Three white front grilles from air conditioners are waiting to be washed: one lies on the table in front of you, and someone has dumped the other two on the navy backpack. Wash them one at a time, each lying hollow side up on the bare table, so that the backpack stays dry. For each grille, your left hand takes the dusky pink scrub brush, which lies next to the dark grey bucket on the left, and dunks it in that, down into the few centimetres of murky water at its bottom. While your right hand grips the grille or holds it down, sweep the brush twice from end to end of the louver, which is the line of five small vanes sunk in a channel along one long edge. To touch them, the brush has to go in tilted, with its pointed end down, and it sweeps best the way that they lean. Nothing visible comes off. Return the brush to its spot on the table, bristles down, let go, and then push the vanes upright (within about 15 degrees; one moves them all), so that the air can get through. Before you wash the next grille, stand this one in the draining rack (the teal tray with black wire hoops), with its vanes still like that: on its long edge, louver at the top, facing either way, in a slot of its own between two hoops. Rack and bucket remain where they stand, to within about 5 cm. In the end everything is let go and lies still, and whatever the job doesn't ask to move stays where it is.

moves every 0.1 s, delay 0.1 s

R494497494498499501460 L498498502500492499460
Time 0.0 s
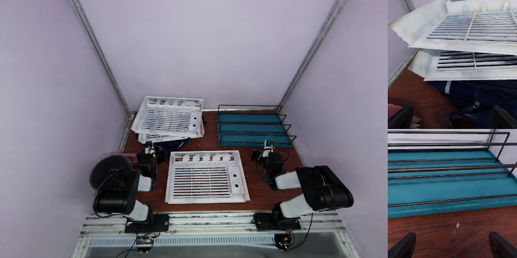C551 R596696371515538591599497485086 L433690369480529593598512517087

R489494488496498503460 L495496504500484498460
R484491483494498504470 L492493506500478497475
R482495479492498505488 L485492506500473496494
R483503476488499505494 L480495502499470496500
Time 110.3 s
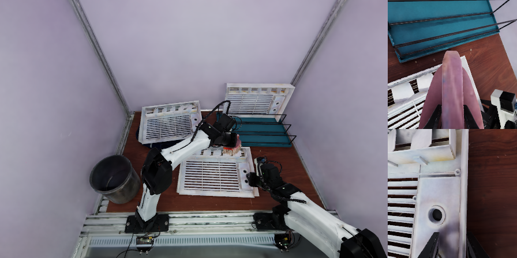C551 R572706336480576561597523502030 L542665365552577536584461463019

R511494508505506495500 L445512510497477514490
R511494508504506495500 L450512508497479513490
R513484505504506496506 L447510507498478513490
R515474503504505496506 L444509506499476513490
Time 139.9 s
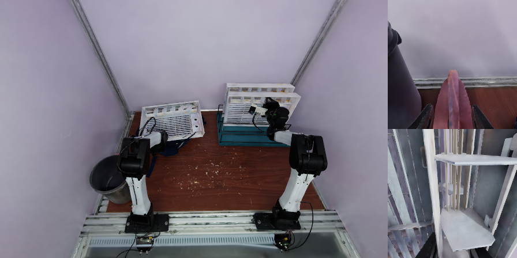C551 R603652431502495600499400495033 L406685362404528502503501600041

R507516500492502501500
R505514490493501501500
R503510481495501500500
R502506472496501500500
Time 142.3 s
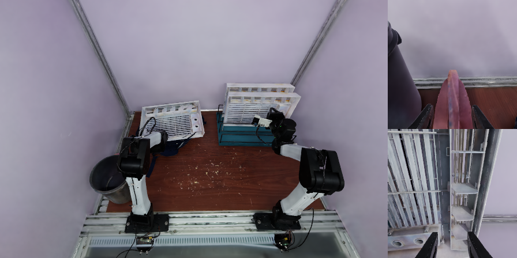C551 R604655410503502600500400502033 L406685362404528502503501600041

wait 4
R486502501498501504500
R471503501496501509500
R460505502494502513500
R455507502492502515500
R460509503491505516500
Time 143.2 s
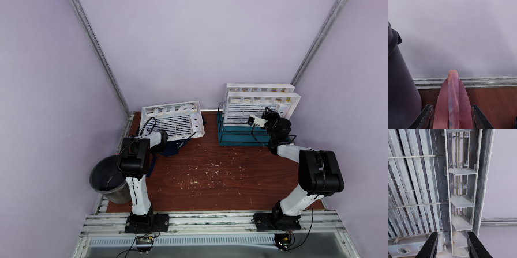C551 R594654410500504600505400504033 L406685362404528502503501600041

R465508504491506517500
R465504505492507517500
R464503504492507517500
R463505504492507517500
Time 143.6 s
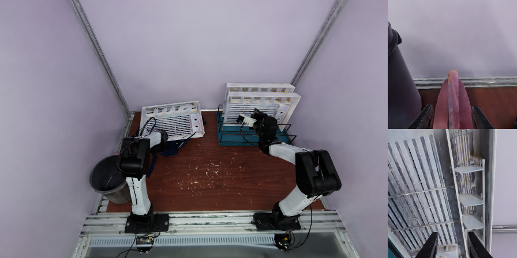C551 R579657410500512599519403512033 L406685362404528502503501600041

R463507504491507517500
R463510504490508517500
R463515504489508517500
R462520504488507517500
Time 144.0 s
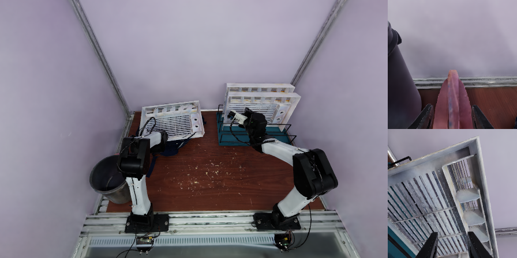C551 R565654410500517599534407516033 L406685362404528502503501600041

R462523503488507516500
R461523503488507516500
R460521502488508517500
R459520502487508518500
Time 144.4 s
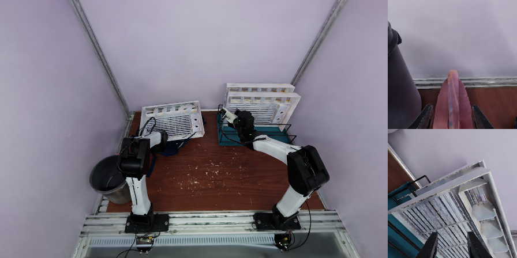C551 R550657410498526596551417524033 L406685362404528502503501600041

R460520502487508519500
R463523505486509521500
R467527507484509522500
R473529510483510523500
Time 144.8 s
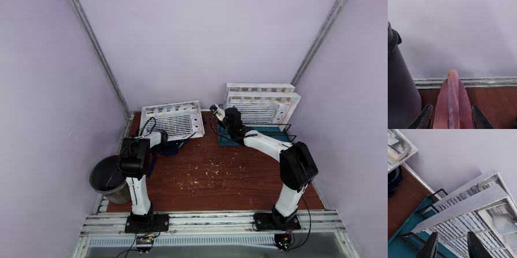C551 R538657411496534594565430528033 L406685362404528502503501600041

R478530511483510524500
R480530512483509524500
R479530512482508524500
R477530511482508524500
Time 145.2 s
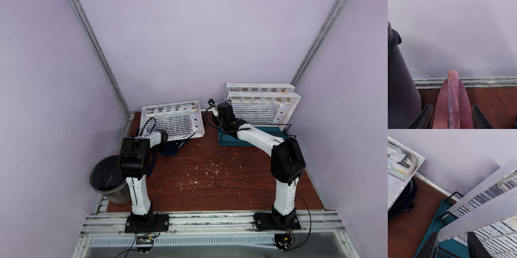C551 R531660416494544590582451529033 L406685362404528502503501600041

R476530510482508525500
R473532507482509524500
R471534506481509524500
R470535504482509523500
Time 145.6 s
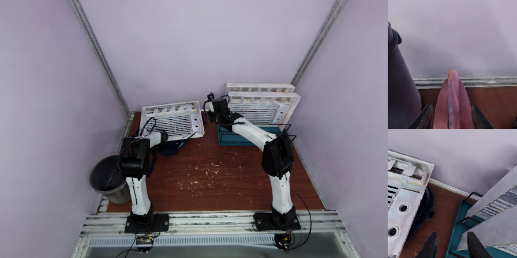C551 R524663420488552584593477528033 L406685362404528502503501600041

R471535501483508520500
R473533498485507517500
R476530497487506513500
R480527496488505510500
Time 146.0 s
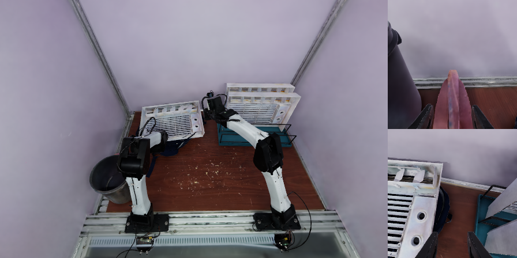C551 R516668423482559578598501521033 L406685362404528502503501600041

R483525497490504508500
R485524497491503507500
R486525497492503505500
R485524498492503505500
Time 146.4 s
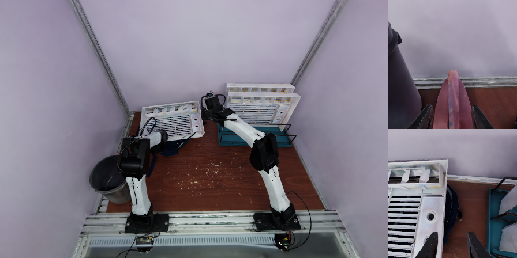C551 R514670423480562576598510518033 L406685362404528502503501600041

R485523498493502505500
R486522497493502503500
R490521496494501501500
R491519497495501500500
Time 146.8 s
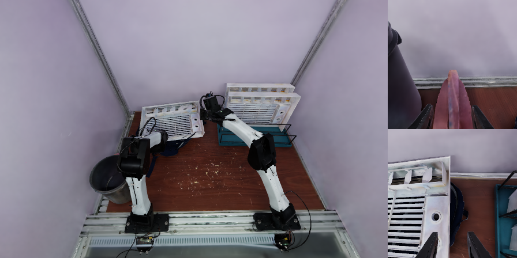C551 R511672424478563575598516515033 L406685362404528502503501600041

R493519496495500499500
R494518497496500499500
R494518497496500499500
R494517497496500499500
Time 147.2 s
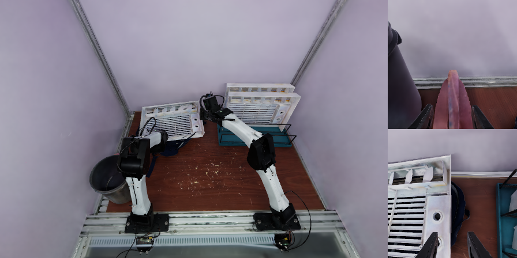C551 R511672423478564574597517514033 L406685362404528502503501600041

R494516497497500499500
R496511498
R499504499
hold
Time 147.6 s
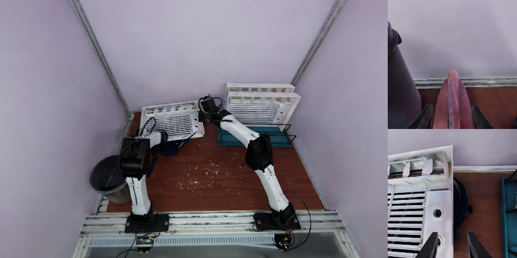C551 R509676422478566572598517514033 L406685362404528502503501600041

R502498501
R502498501
R502499501
R502499501
R502499501
R502499501
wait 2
R498510504499500499500 L494510501
R495522507 L488521503
R495521507 L489519503
R496524507 L487520505
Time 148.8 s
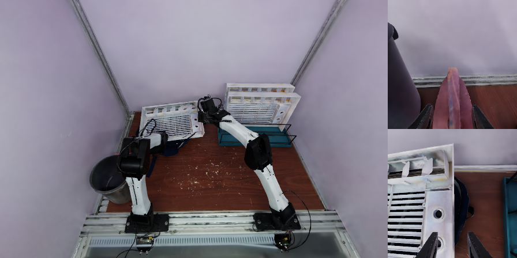C551 R508679423478566572598516514033 L405688362404528503504502600041

R496517508 L486519506
R496509508 L488516504
R495507508 L488515504
R496506508 L489513505
